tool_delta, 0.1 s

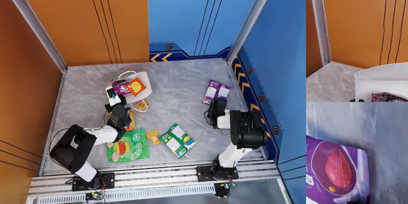R 365 935 527, 24 63 74, -20 78 -60, 3. L -221 738 496, -49 -5 87, 87 0 49, 3. Camera 954, 0 86 51, 100 1 0

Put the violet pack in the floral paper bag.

R500497499501500500498 L500500500500500500497
